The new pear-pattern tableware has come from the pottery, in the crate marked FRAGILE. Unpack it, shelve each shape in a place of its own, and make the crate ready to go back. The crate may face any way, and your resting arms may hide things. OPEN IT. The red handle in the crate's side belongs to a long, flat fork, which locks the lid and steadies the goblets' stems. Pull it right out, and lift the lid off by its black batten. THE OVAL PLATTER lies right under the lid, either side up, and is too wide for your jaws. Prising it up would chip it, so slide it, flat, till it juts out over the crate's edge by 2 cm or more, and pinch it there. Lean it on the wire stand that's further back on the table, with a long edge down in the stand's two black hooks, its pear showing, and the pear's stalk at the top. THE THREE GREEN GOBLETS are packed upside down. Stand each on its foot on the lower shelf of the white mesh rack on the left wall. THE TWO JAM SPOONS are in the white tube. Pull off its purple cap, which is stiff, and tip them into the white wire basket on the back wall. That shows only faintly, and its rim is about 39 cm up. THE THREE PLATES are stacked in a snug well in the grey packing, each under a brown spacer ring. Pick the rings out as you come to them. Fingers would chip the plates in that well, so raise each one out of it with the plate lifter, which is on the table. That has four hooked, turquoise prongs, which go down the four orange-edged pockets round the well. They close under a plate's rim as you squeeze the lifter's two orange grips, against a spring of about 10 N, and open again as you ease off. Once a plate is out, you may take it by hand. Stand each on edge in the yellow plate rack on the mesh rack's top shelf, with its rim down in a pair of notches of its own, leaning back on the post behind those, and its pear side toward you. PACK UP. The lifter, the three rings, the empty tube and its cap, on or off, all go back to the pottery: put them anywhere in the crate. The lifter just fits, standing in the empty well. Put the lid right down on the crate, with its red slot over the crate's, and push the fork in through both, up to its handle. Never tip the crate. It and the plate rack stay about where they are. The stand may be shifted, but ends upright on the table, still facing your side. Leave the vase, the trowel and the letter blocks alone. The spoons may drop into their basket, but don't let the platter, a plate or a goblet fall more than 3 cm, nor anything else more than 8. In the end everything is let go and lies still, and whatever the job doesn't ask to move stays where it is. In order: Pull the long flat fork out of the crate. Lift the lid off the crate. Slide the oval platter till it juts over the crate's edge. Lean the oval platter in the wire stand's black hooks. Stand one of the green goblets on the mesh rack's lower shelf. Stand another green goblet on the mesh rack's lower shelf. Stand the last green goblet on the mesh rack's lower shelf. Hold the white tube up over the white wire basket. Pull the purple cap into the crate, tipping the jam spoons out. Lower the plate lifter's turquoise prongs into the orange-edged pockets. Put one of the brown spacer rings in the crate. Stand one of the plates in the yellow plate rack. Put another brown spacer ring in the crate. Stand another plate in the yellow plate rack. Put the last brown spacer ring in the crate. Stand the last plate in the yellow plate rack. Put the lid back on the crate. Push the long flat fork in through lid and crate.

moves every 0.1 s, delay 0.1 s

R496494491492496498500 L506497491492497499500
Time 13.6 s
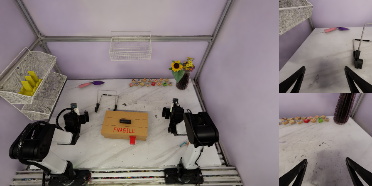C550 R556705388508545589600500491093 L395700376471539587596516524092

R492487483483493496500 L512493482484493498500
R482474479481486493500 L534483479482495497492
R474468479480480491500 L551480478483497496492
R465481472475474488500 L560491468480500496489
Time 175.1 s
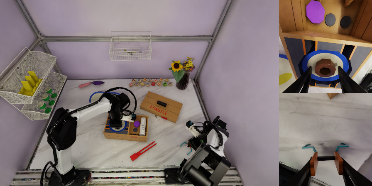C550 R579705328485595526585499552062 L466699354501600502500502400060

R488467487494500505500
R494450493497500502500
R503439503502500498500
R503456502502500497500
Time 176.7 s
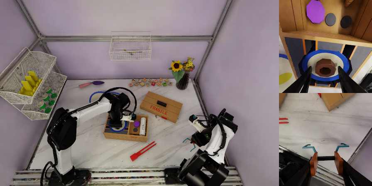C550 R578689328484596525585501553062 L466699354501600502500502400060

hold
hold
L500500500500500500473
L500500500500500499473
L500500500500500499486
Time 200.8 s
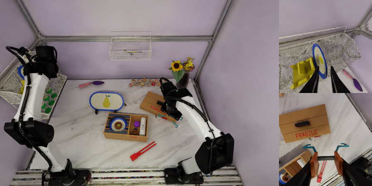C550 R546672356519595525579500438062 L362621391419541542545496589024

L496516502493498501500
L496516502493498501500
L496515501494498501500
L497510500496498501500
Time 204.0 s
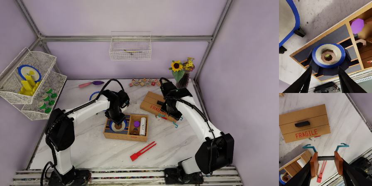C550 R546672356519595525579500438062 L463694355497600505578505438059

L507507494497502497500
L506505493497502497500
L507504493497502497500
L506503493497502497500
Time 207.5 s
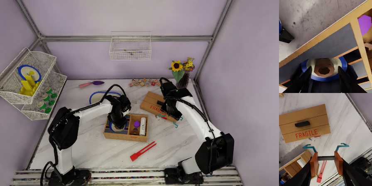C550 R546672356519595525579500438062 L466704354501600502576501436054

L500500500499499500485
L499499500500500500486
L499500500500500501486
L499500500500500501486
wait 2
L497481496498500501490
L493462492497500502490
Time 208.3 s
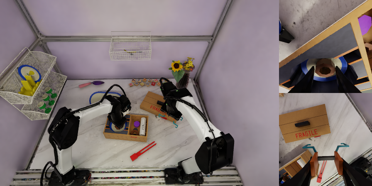C550 R546672356519595525579500438062 L465704354501600502576501436048

L497450494499504500490
L501445497501509497490
L512458492500522496490
L522469487498533495490
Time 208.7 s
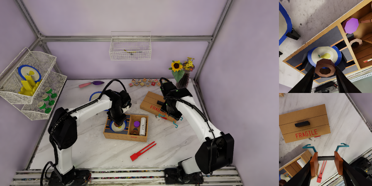C550 R546672356519595525579500438062 L466694354500600501574501432048

L534481480496544495490
L541491475494551495490
L545499476494554495490
L545500477494554494490
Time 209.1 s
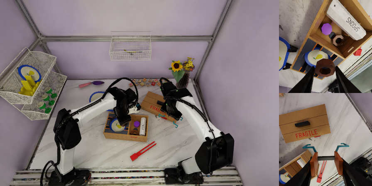C550 R546672356519595525579500438062 L477688350503600498541497409048

L544501483496546493490
L542502487498539493490
L527516491497525497490
L514529493495515500490
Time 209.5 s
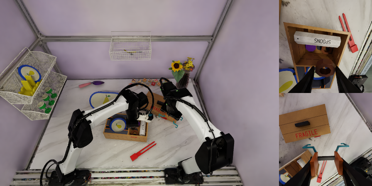C550 R546672356519595525579500438062 L491691346505600493498493400048

L506533497495507501490
L506533499496504500490
L504529498497503500490
L501526496497502500490
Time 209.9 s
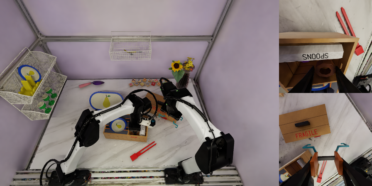C550 R546672356519595525579500438062 L493702345500599488490488401048

L501516496498501499514
L502508498498501498506
L504502499499501497500
L503500499499501497500
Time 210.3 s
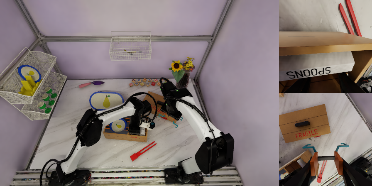C550 R546672356519595525579500438062 L492707345498599487489487401055

L502483498500501497500
L501465498
L502446509510501494500
L505431521520501491500
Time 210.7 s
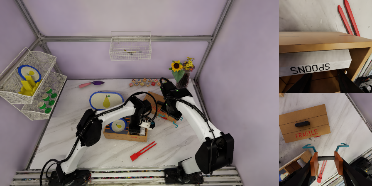C550 R546672356519595525579500438062 L493704345499599488489487401053

R474501500500496500500 L486430505532504495495
R448501500500492501500 L470429488540507499495
R428502499500488500500 L457433468547511502492
R427503498500488500500 L457435465551512503494
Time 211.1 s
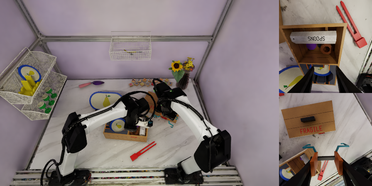C550 R535672356516595527584501445062 L486688342499599512482512402048

R432504497500489499500 L456442470553510502492
R434503498500489499500 L454445473554508503495
R435503497499488498500 L448446474554506502493
R435503496499487497500 L443444473554505501495
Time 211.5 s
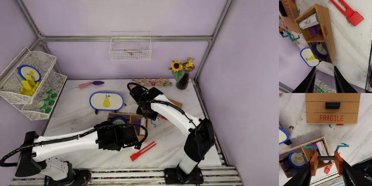C550 R509673355510595529592502461062 L472673324501583556461552424038

R437504495498487496500 L457450467549512499492
R439504494498486496500 L472456461543519498495
R434504497500487498500 L485468477531514497500
R429504500501487500500 L489476496520505495500
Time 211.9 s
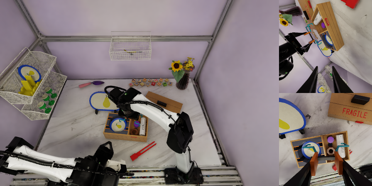C550 R484674355505595531597502477062 L463663307516554583446575461030

R442510502501489500500 L491482511512497494500
R459519502501492499500 L494486510508498495500
R488522500499496496500 L495489508506499496500
R500518501499498496500 L496492506504499497500
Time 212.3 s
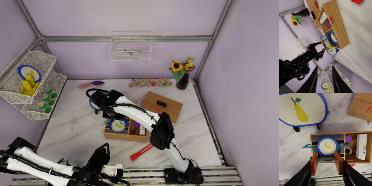C550 R465677355499595533599505487062 L461659306519544588448580470030

R506514501499499497500 L497494504502499498500
R507514500499499497500 L498496502
R506509501
R504501502
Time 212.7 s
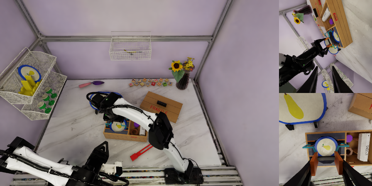C550 R466682354503595531599501488062 L460658308518541589450582473030

R502497503
R503496502
R504497502
R504497502
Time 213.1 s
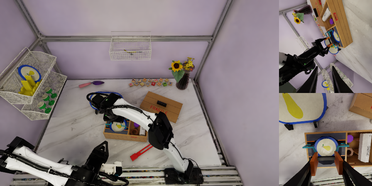C550 R465683355503595531599501488062 L460657308519541589450582473030

R503496501
R502494501
R501494500
R501496500
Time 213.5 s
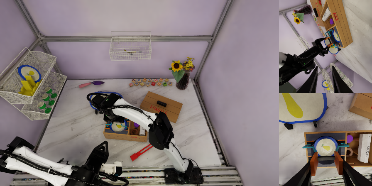C550 R466682354503595531599501489062 L460657308519541589450582473030

hold
R501502500
R501502500
hold
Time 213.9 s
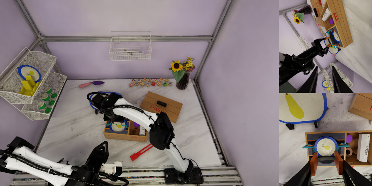C550 R466682354502595531599501489062 L460657308519541589450582473030

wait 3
R500501501499500500500
R501502502
R500502502
R500502502
R500502501
R500502501
R500502501
R500502501
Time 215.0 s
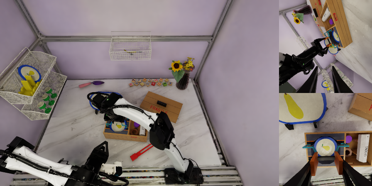C550 R466682355502595531599501489062 L460657308518542589450582472030

R499502500
R498502499
R497505500
R496508500499500501500
R495511501500500502500
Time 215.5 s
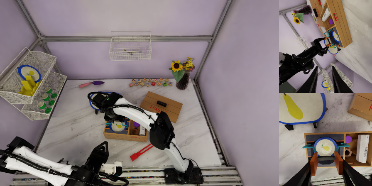C550 R466682355502595531599501489062 L460657308518542589450582472030

R494513502
R496518501
R496519501
R498525499
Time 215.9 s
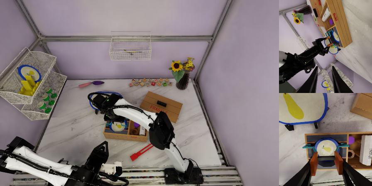C550 R465685356501595532599502489062 L460657308518542589450582472030

R499526499
R499521499499500501500
R499516499499500501500
R498507500
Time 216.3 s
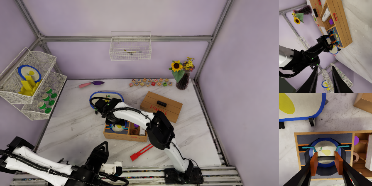C550 R466693355503595530599500489062 L460657308518542589450582472030

R499504500
R500503499
R501503499
R501502499
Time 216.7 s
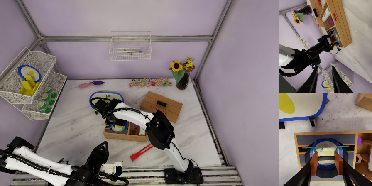C550 R466694355502595530599501489062 L460657308518542589450582472030

hold
hold
hold
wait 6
R500498500500500500472
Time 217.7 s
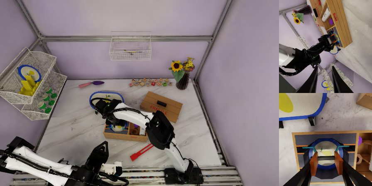C550 R466695355502595530599501489062 L460657308519542589450582472030

R500498500500500500472
R500498500500500500484
hold
hold
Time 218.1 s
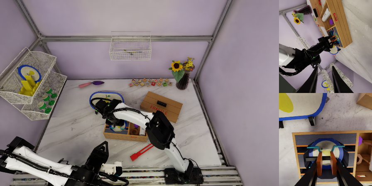C550 R466695355502596530599501489038 L460657308519542589450582472030

hold
R499498500501500500506
R499498500
R502488499500500499500
R505477497499500497500
R506470496499500497500
R507470496499500497500
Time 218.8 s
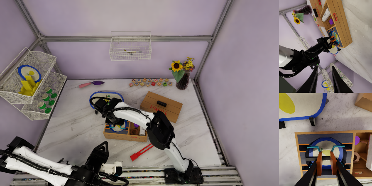C550 R466691355502596529599501489038 L460657308519542589450582472030

R508476495498500496500
R506477495497500496500
R493471500499498503500 L504500525500492499500
R482469504500496509500 L509499551500484498500
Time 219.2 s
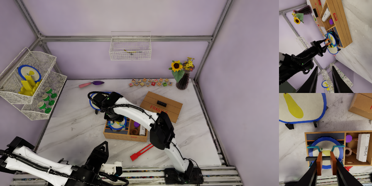C550 R466679355500595530599503489038 L460657308518542589450582471030

R481465503499493518500 L502498570501476499500
R482458502499490524500 L499497571502475500500
R492453502500491526500 L503497545502486501500
R496439504504493529500 L506497521502495500500
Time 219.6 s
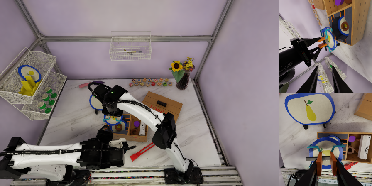C550 R463667355484594529598519494038 L457658330490543590461581457030

R494453503504494522500 L508496503502502499500
R489474502503495514500 L506495500502502499500
R485497502501496507500 L504496500
R485507503500497504500 L504496500
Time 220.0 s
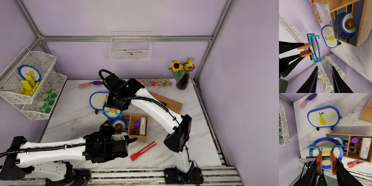C550 R466652356465588532593538498038 L458658333487543589462581456030

R487508504500498503500 L503496499
R487506504500498503500 L502497499
R489504504 L501498499
R492505504
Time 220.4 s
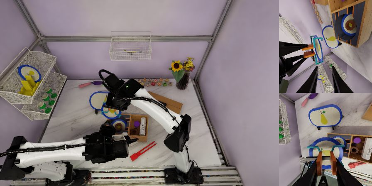C550 R464652356463587531592540499038 L459658333488542590462582457030

R495505503
R498505501
R500502500
hold
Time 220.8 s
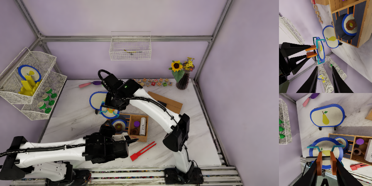C550 R462653357461587531591541500038 L459657333489541590461582458030

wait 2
L504504513501501499500
L508508526502503498500
L506512532501503499500
L503512533
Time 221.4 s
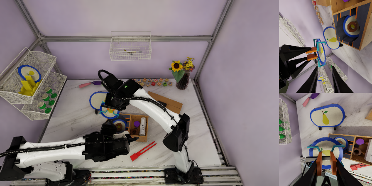C550 R462653357461587531591541500038 L460659337489540591462583459030

L500512527499502500493
L496514524498501500493
L498510516
L502506509499502500500
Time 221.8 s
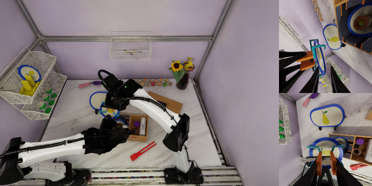C550 R462653357461587531591541500038 L457662346486539591460582459024

L505503503499503499476
L504504501499502499476
L502505501498502499491
L502504501
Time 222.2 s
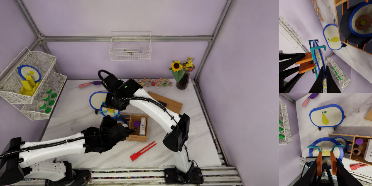C550 R462654357462587531592540500038 L458662347487539591460582459004

L501504501
L502504501
R499500499500500500523 L502504501
R498500499500500501523 L501503501
